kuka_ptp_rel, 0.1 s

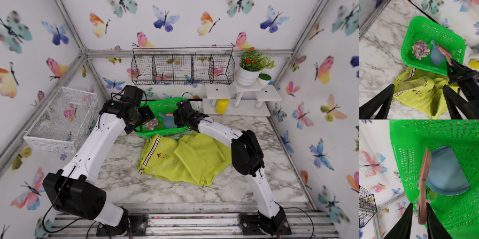R joints 39 136 115 -16 5 103, 518 83 132, 68 42 -60, -60 -16 -78, 23. L joints -13 92 94 -62 -7 -43, 382 237 256, 52 1 -86, 45 -85 26, 94. Camera -51 60 798, 63 0 -77, -1 -100 0

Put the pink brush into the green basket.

R: PTP_REL {A1 -0.01, A2 -0.03, A3 -0.02, A4 -0.05, A5 -0.03, A6 -0.02}
R: GRIP(23.5)
L: GRIP(95.4)
